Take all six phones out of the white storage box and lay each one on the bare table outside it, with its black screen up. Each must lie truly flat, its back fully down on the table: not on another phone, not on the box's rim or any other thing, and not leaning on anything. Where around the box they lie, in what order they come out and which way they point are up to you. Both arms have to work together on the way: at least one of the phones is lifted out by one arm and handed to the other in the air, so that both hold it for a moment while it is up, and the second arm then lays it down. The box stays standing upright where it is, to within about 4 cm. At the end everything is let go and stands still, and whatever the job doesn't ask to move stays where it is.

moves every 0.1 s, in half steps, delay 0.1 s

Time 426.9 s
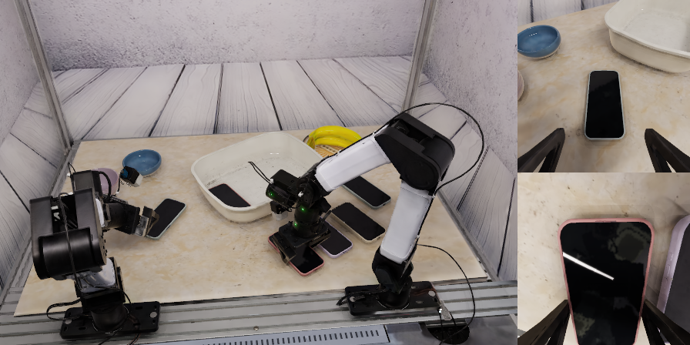C537 R522712448492599513582499557075 L423694468536558573590498457086

R500500500500500500512
hold
hold
hold
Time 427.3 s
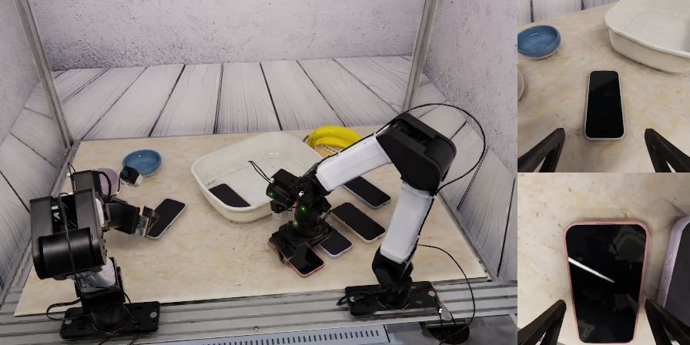C537 R522712449492599514582499557086 L423694468536558573590498457086

R500482500
R500462500
R491424508500500503500
R483392517503500505500
R477374525503498505500
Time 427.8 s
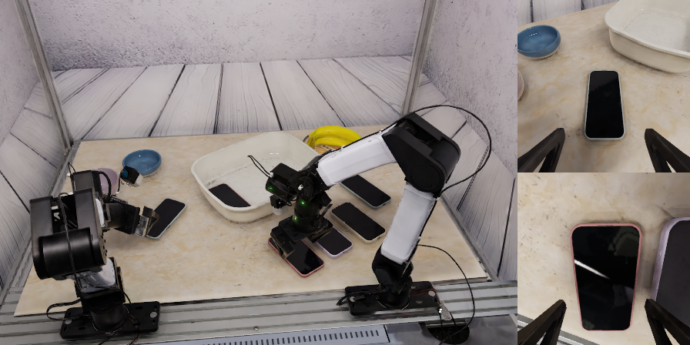C537 R521705449491599514582499557086 L423694468536558573590498457086

R480372527500498503500
R470396545498496499500
R459416565498496499500
R439458587497496497500
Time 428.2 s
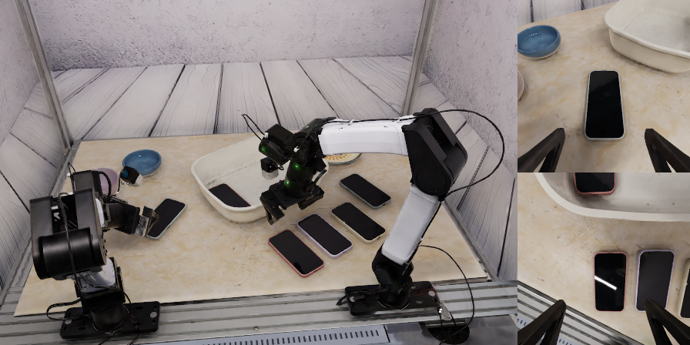C537 R513684457484597519581502558086 L423694468536558573590498457086

R426488599496494499500
R417504607496494502500
R410506612499494504500
R405502616502494507500
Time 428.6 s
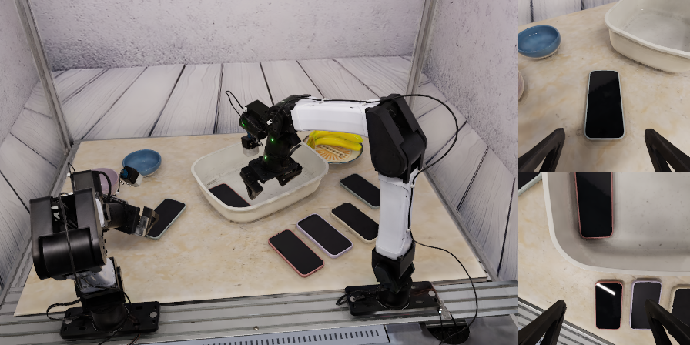C537 R501681474485597519581501559086 L423694468536558573590498457086

R402502616501494508500
R407520607501494508500
R413538596499494507500
R437566557499496504500
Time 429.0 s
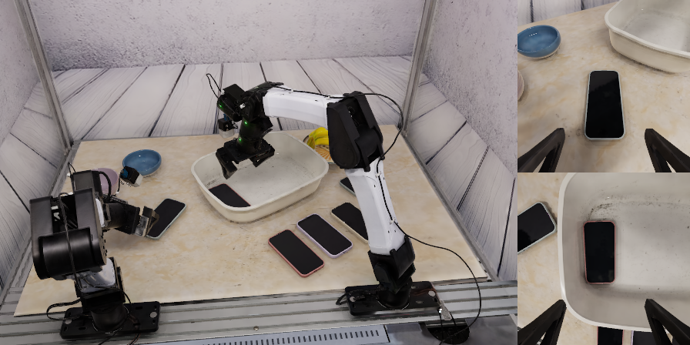C537 R486680492481595523580502560086 L423694468536558573590498457086

R454582527497496503500
R472582503499496504500
R475574502499498507500
R476566501499498507500
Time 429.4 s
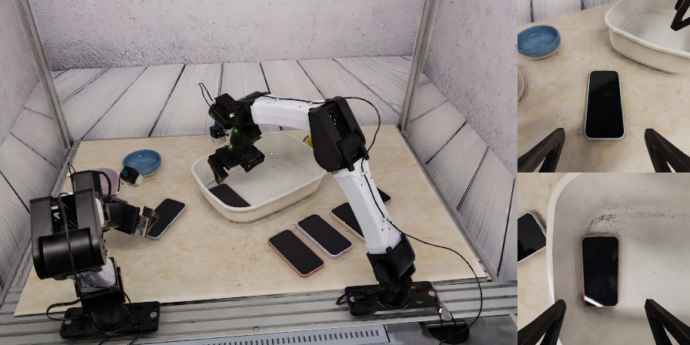C537 R479692499481596522579502561086 L423694468536558573590498457086

R472554503501498508500
R475548502501498508500
R479546501501498506500
R483540499
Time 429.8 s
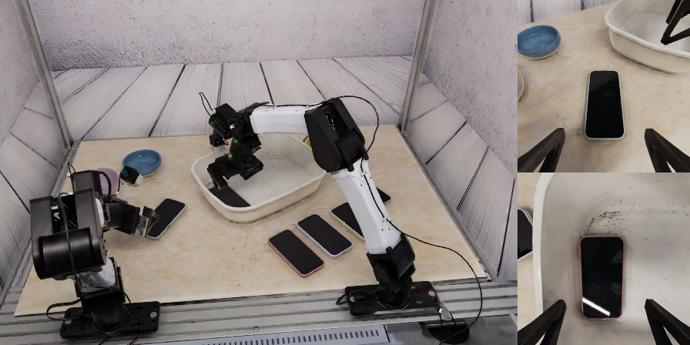C537 R478697499479595523579503561086 L423694468536558573590498457086

R484530500
R486526499
R488524498
R490526497
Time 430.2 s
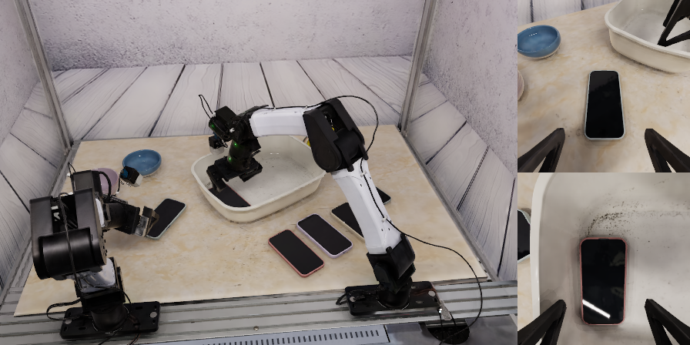C537 R477698499478594524579503561086 L423694468536558573590498457086

R490526497
R493524496
R495516496
R497504497
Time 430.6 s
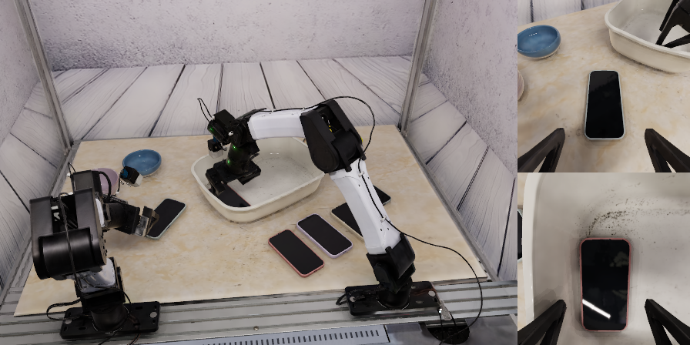C537 R477702499478595523578503562086 L423694468536558573590498457086

hold
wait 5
R503514500497500497500
R505528497494500495500
R505538497492502494500
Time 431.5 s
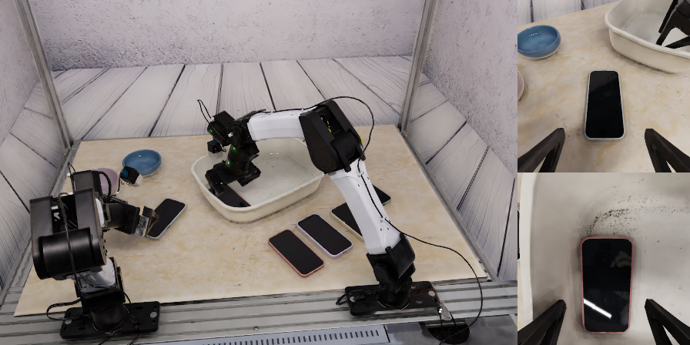C537 R476702498477595523579504562086 L423694468536558573590498457086

R507540498492502494500
R506528499494502495500
R506518499
R503516500497500497500
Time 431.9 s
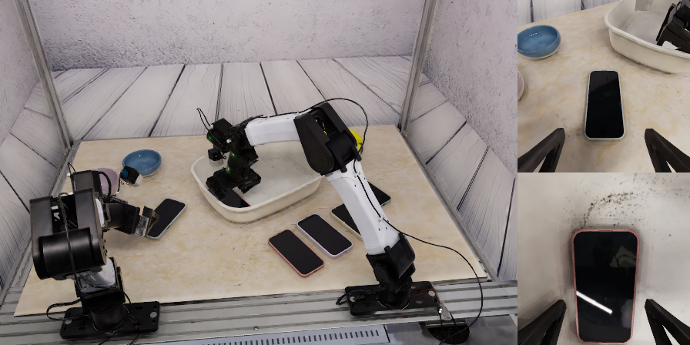C537 R477708498480596519579504561086 L423694468536558573590498457086

R504520498495500496500
R504520498
R504520498
R504518498497500497500
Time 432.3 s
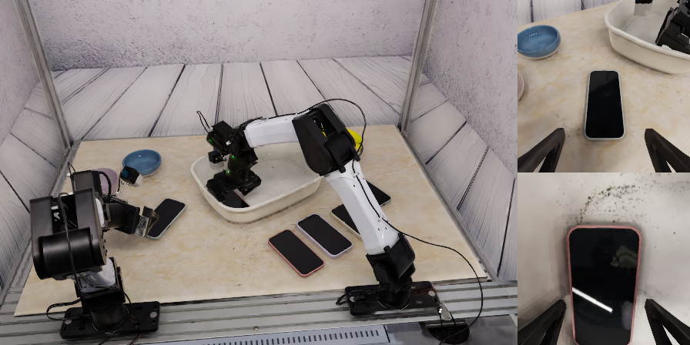C537 R477710497481597518579504561086 L423694468536558573590498457086

R504516498
R504514498
R504514498
R504514498
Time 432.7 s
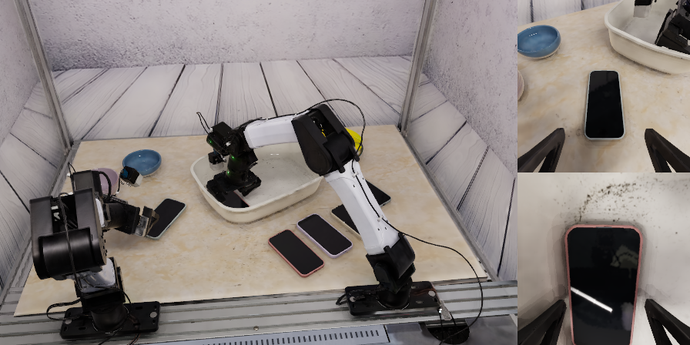C537 R477710497481597518579504561086 L423694468536558573590498457086

R504514498
R504514498
R504510498
R504506498
R504502498
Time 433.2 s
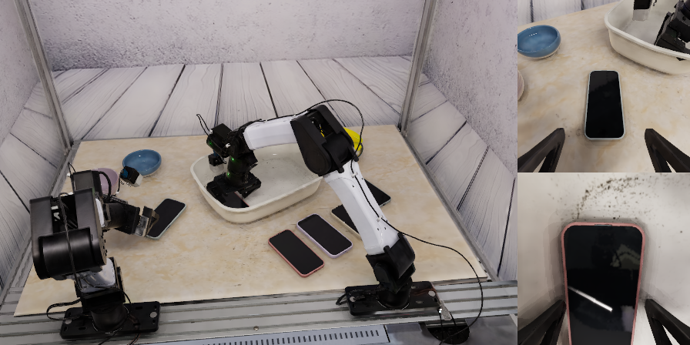C537 R477712497482597517579504561086 L423694468536558573590498457086

hold
hold
hold
hold
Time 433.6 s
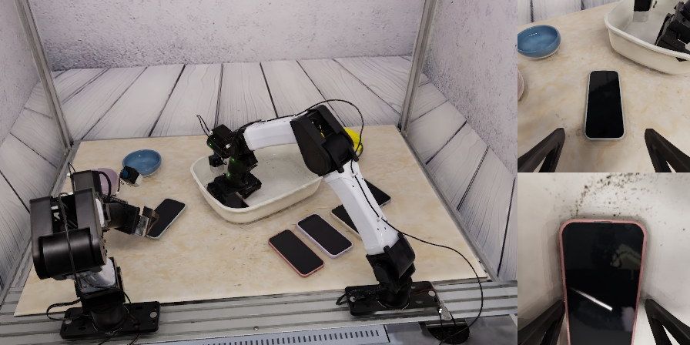C537 R478712497482597517579504561086 L423694468536558573590498457086

R502498501500500497460
R502498501500500497460
R502498504501502498460
R500498503501500498460
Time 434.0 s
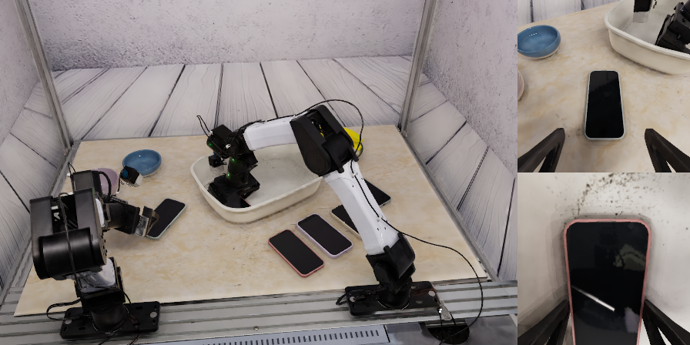C537 R477713496482597516579504561076 L423694468536558573590498457086

R500498503501500498460
R503474503
R506452502
R511412499
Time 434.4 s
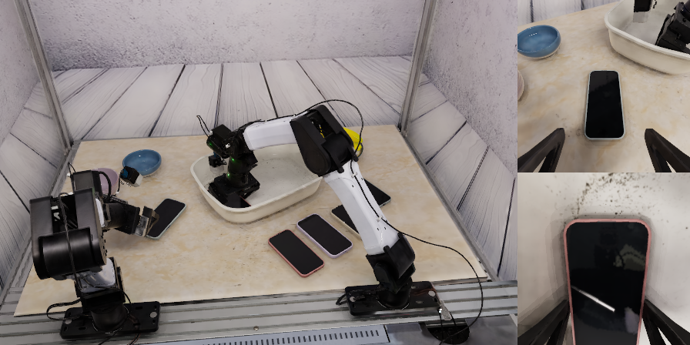C537 R478712496483597515579504561076 L423694468536558573590498457086

R514372499504502501490
R520338488507502504490
R525310476511502506490
R534318437512504507490
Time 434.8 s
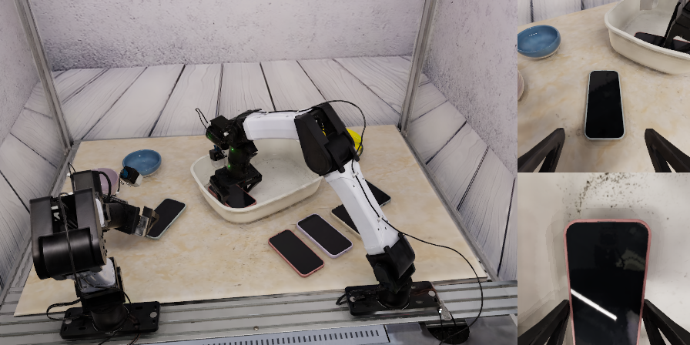C537 R480705495487598512579503561076 L423694468536558573590498457086

R540340401512504507490
R543392359509504505490
R543438338506504502490
R541466340506506502490
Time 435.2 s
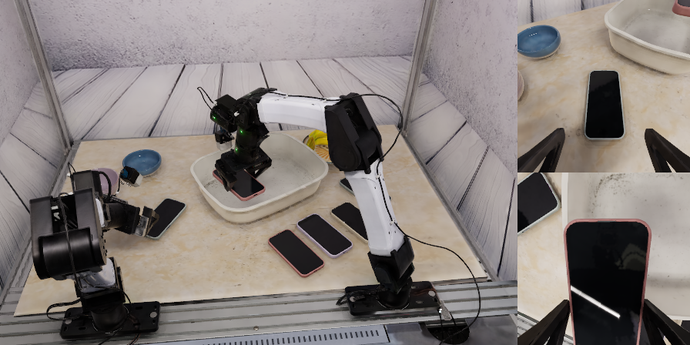C537 R487683478487598516579501561076 L423694468536558573590498457086

R538474350508508506490
R531488365512512510490
R526502374514512514490
R514536413513512516490
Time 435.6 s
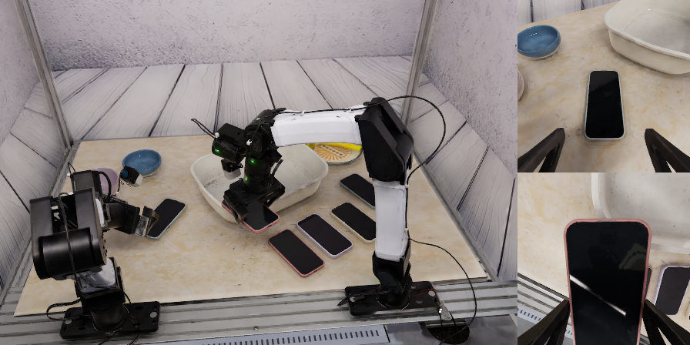C537 R494683453492599514578498562076 L423694468536558573590498457086

R505564450511514515490
R492572491510514516490
R481568510512512517490
R472558515510506519490
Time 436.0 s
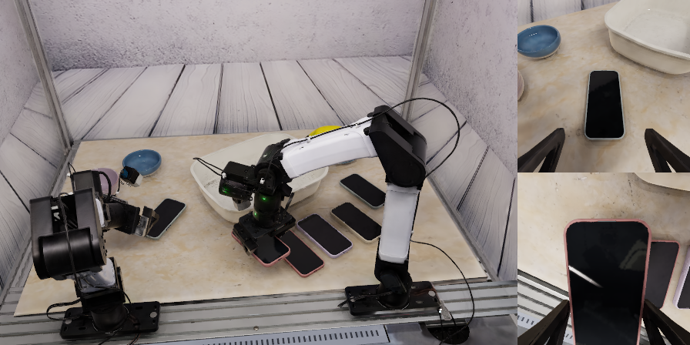C537 R500696439494599515580496559076 L423694468536558573590498457086

R470554514510504519490
R474546512510502516490
R477536512509502515490
R477528512510500513490
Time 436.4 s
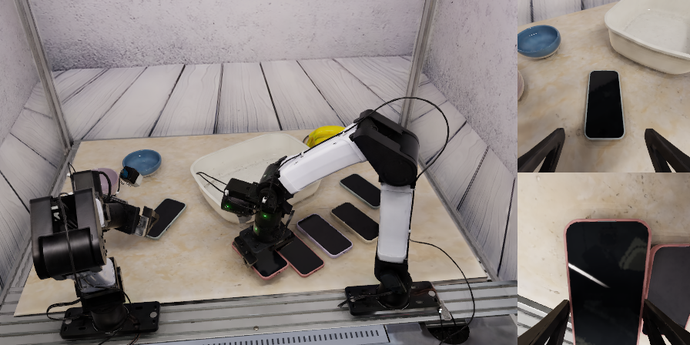C537 R499706439492598517581497558076 L423694468536558573590498457086

R480524512508500512490
R484518510507500511490
R485516509508500509490
R488506508506500508490
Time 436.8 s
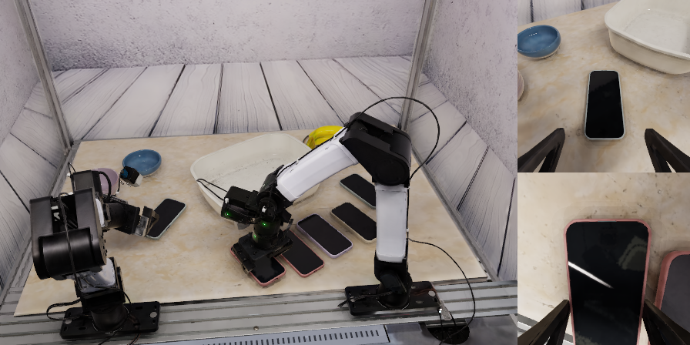C537 R498711440490598517581498558076 L423694468536558573590498457086

R488500508506500508490
R491496508506500508490
R492494506506500508490
R495496506506500505490
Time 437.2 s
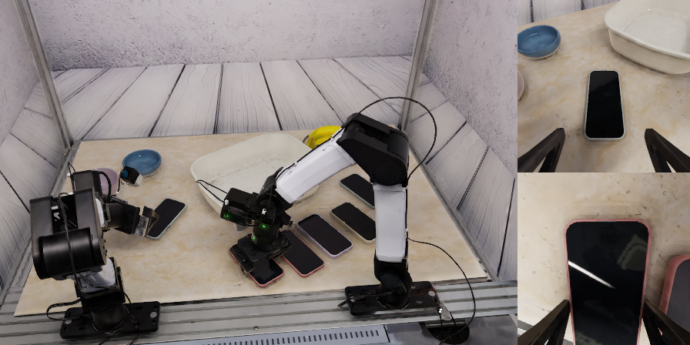C537 R497713440489598518581499558076 L423694468536558573590498457086

R495494506506500505490
R495494506506502505490
R496494505
R495492503
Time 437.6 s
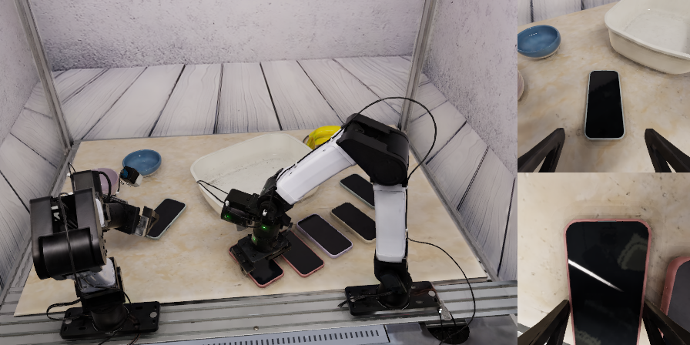C537 R497713440488597519581499558076 L423694468536558573590498457086

R495492503
R496492502
R496492502
R497494500
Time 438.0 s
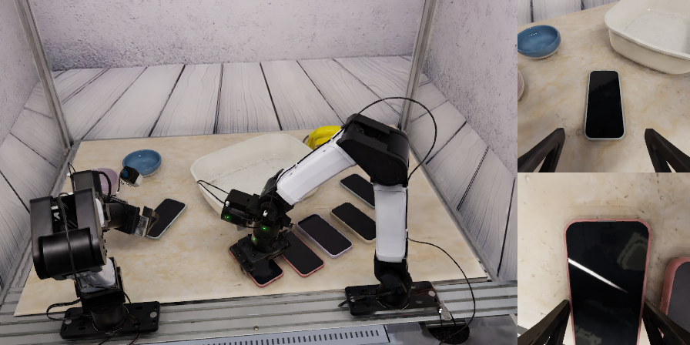C537 R497713441487597521582498557076 L423694468536558573590498457086

R498496499
hold
hold
hold
R501500498498498499514
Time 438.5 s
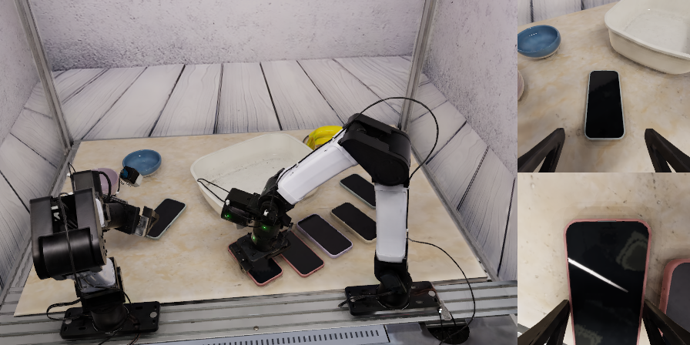C537 R496713441486597521582499557076 L423694468536558573590498457086

R501500498498498499512
R501500498498498499511
hold
R503502497
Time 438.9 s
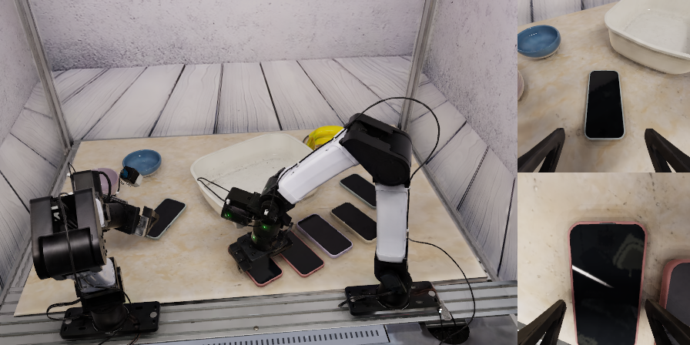C537 R496712441486597522582499557086 L423694468536558573590498457086

R503504497
R503480497
R503458497
R498424499
R498402499
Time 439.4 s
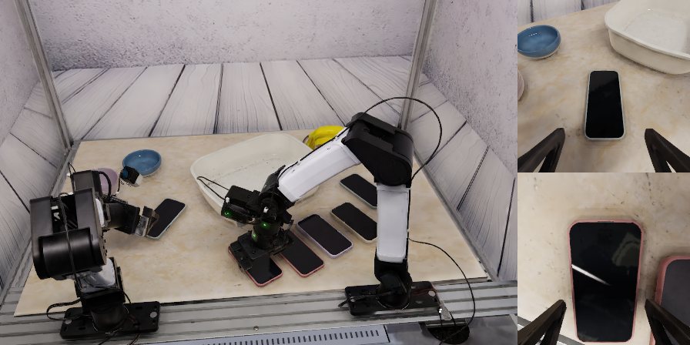C537 R496709441487597521582499557087 L423694468536558573590498457086

R503408497
R512428495497500495500
R519456492495500491500
R519470492495500491500
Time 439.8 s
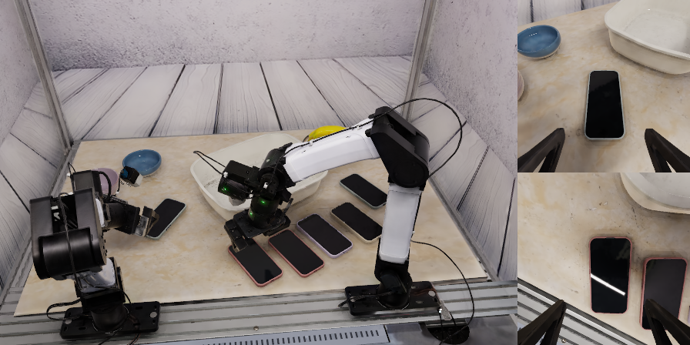C537 R494694442483596522582501557087 L423694468536558573590498457086

R515482494495500493500
R508488496
R504492498
R501494498
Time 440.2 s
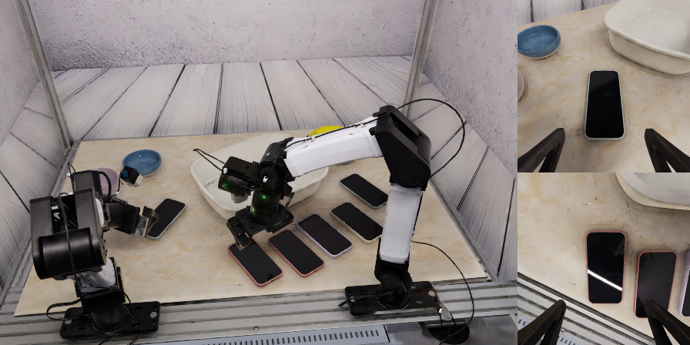C537 R496692441487597521582499557087 L423694468536558573590498457086

R497492500
R497492500
R497494500
R497496500
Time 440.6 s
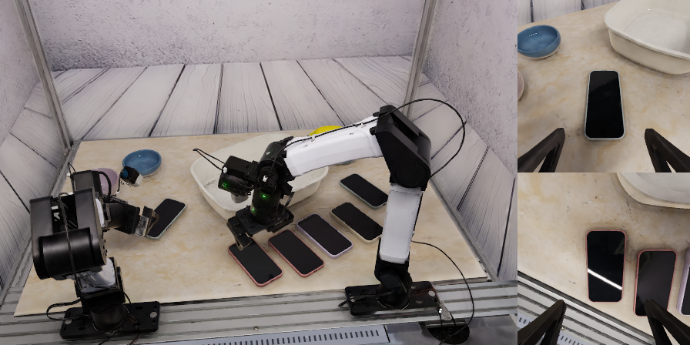C537 R496691441487597520582499557087 L423694468536558573590498457086

hold
hold
hold
hold
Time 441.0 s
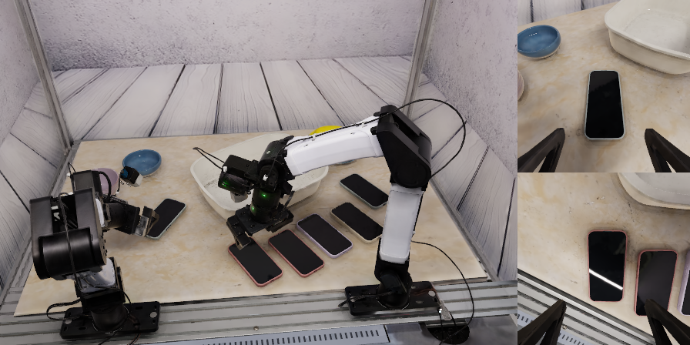C537 R496691441486597520582500558087 L423694468536558573590498457086

hold
hold
hold
hold
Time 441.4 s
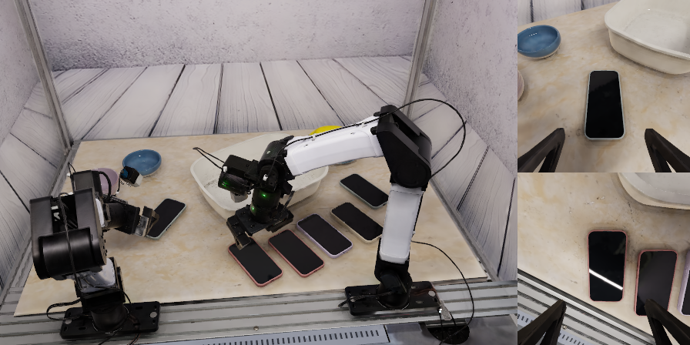C537 R496691441486597520582500558087 L423694468536558573590498457086

hold
hold
hold
hold
